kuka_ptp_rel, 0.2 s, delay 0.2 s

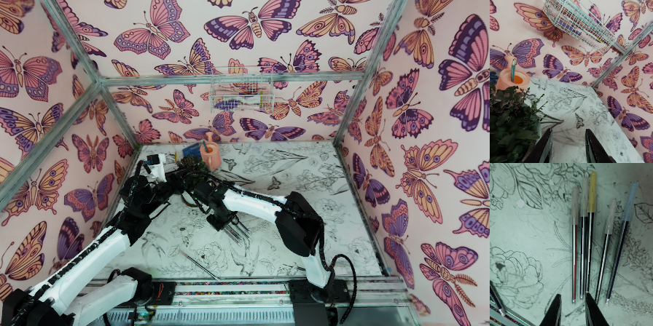R joints 58 114 92 -60 2 10, 224 37 89, 8 10 -99, 73 -68 -1, 26. L joints -20 56 37 12 12 -31, 328 147 292, 83 -54 -12, -39 -74 55, 32. Camera -119 -64 864, 64 1 -77, -1 -100 -2

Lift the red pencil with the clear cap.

R: PTP_REL {A1 -0.07, A2 1.01, A3 0.13, A4 0.56, A5 -0.27, A6 -0.25}
R: GRIP(26.5)
L: PTP_REL {A1 0.00, A2 0.08, A3 0.02, A4 0.06, A5 0.00, A6 0.08}
L: GRIP(31.8)
